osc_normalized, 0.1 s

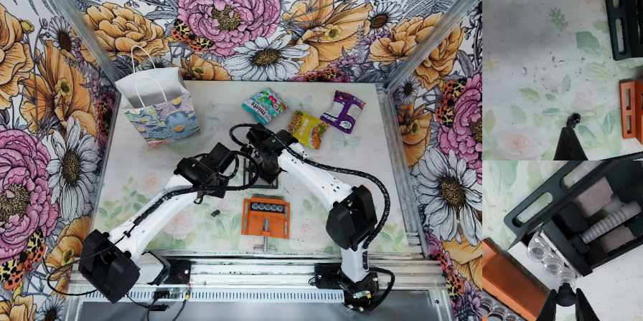R 323 -44 79, -1 -1 -100, 82 -58 0, 18. L 262 138 125, 17 -4 -99, -25 -97 0, 0. Camera 58 51 912, 35 0 -94, 4 -100 1

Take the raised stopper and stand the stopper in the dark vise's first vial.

[-0.001, -0.001, -0.002, 0.000, 0.000, 0.000, 0.72, 0.000, 0.000, 0.000, 0.000, 0.000, 0.000, 1.00]
